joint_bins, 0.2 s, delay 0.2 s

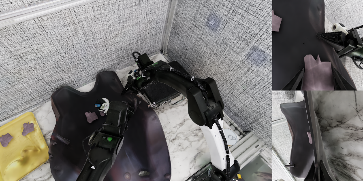R joints 4 136 111 -44 -53 43, 514 -141 111, 18 80 -57, -39 -47 -79, 7. L joints -44 119 91 -8 -5 -67, 422 -101 153, 62 -50 -60, 14 -69 71, 50. Camera 152 -2 752, 46 -27 -85, -51 -86 -1

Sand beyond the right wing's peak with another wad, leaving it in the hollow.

127 129 129 127 128 128 3 132 130 118 134 129 115 29
